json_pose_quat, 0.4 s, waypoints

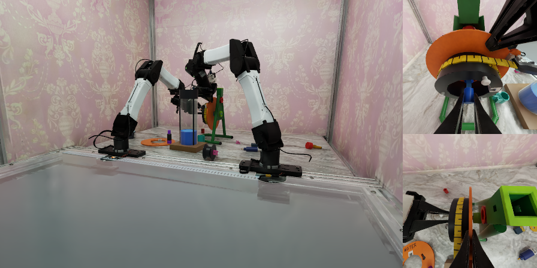R 358 23 218, 71 -9 -70, -11 -99 2, 5. L 402 79 152, -12 -94 -33, -99 12 1, 16. Camera -796 -343 273, 92 33 -19, 34 -94 0
{"right": {"position": [0.358, 0.023, 0.218], "rotation": [0.030, 0.921, -0.046, 0.386], "gripper": 0.005}, "left": {"position": [0.402, 0.079, 0.152], "rotation": [0.436, 0.542, -0.608, 0.383], "gripper": 0.016}}

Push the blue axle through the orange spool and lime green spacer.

{"right": {"position": [0.358, 0.024, 0.218], "rotation": [0.025, 0.921, -0.051, 0.385], "gripper": 0.000}, "left": {"position": [0.399, 0.063, 0.150], "rotation": [0.425, 0.543, -0.618, 0.377], "gripper": 0.000}}
